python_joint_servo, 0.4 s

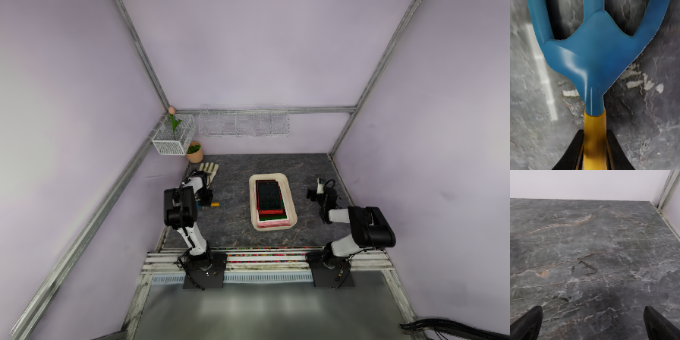R joints -3 89 20 43 0 -2, 378 -323 79, 90 -5 -43, -4 -100 4, 92. L joints 8 106 66 -51 -1 -80, 311 347 23, -3 -1 -100, 100 -3 -3, 17. Camera -110 62 879, 63 -1 -78, -1 -100 0
right.servo_j([-0.049, 1.545, 0.357, 0.752, 0.004, -0.035])
right.gripper.move(0.092)
left.servo_j([0.140, 1.845, 1.144, -0.882, -0.010, -1.405])
left.gripper.move(0.017)

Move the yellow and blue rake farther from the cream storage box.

left.servo_j([0.141, 1.847, 1.153, -0.883, -0.017, -1.407])
left.gripper.move(0.000)
